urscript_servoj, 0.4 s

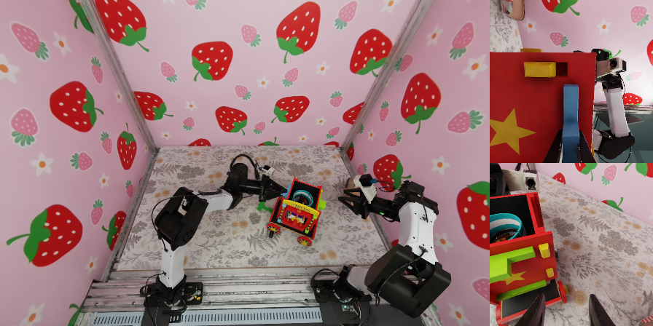R joints -38 71 61 -68 -63 -78, 262 -324 235, 64 64 -43, 71 -70 1, 41. L joints -37 113 66 46 65 -91, 295 -100 220, -19 -98 0, 3 -1 100, 12. Camera -132 66 863, 67 -2 -74, -2 -100 1
servoj([-0.6661, 1.2427, 1.0579, -1.1807, -1.0990, -1.3566]) # right
rq_move(147) # right
servoj([-0.6435, 1.9709, 1.1569, 0.7966, 1.1298, -1.5835]) # left
rq_move(224) # left

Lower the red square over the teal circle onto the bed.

servoj([-0.6426, 2.0041, 1.1311, 0.8809, 1.1310, -1.5814]) # left
rq_move(255) # left
